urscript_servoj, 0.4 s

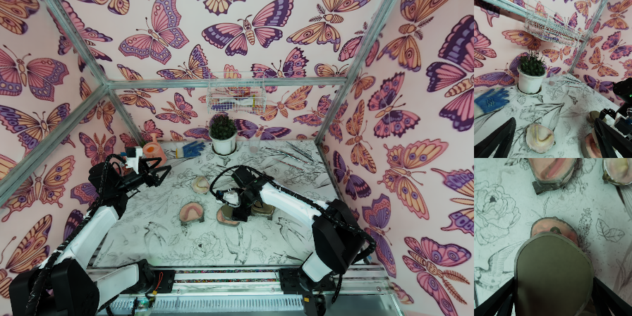R joints 40 95 68 -45 -17 -39, 244 -36 97, 2 41 -91, 99 -14 -4, 86. L joints 14 70 43 16 60 -8, 357 243 277, 69 -72 -8, -67 -67 32, 95. Camera -49 -48 798, 64 0 -77, -1 -100 -1
servoj([0.6964, 1.6653, 1.1828, -0.7846, -0.3014, -0.6844]) # right
rq_move(26) # right
servoj([0.2467, 1.2289, 0.7435, 0.2815, 1.0422, -0.1311]) # left
rq_move(2) # left

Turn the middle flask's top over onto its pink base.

servoj([0.7556, 1.7261, 1.1949, -0.6953, -0.2419, -0.5990]) # right
rq_move(94) # right
rq_move(0) # left
